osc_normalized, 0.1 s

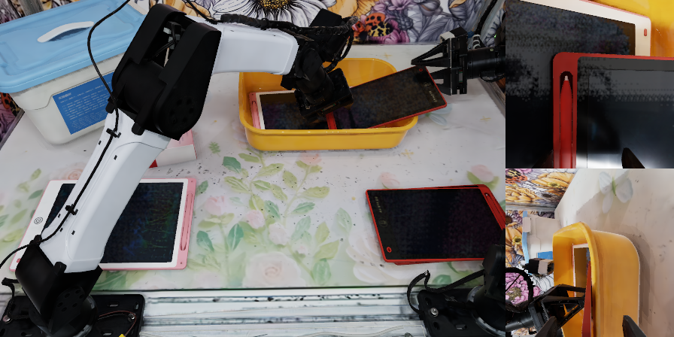R 479 -319 95, 33 87 -36, -1 -38 -93, 50. L 418 -139 40, 32 -50 -80, 1 -85 53, 51. Camera -196 42 547, 67 0 -75, -1 -100 -1

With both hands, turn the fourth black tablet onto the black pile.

[0.000, 0.000, 0.000, 0.000, 0.000, 0.000, 0.02, -0.007, 0.007, 0.000, 0.008, 0.013, -0.002, -0.60]
